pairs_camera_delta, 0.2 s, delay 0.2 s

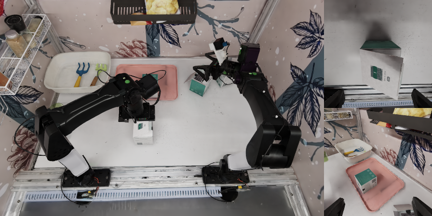R 167 -192 770, -77 -35 54, 61 -67 43, 89. L -96 48 774, 2 45 89, 100 -4 -1, 88. Camera 867, 1 -53 -85

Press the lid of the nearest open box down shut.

R: position x=+0 y=+0 z=+0 grip=+1 | L: position x=-11 y=+15 z=+29 rotation rx=-4.4 ry=-7.4 rz=+4.4 grip=+1
